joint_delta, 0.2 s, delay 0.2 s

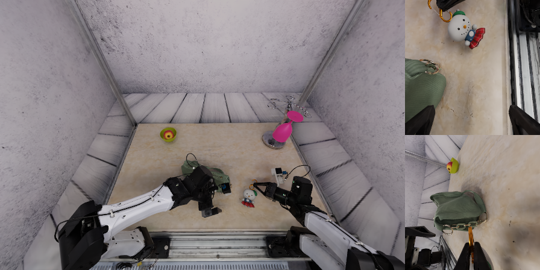R joints -8 56 7 9 -55 35, 231 -196 102, 56 75 -36, 8 -48 -87, 3. L joints -52 77 47 -24 21 26, 158 0 133, 6 -65 -76, -100 -8 -1, 86. Camera -60 59 803, 66 0 -75, -1 -100 -1

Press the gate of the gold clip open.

R381596591405454391497 L500484501486510505500
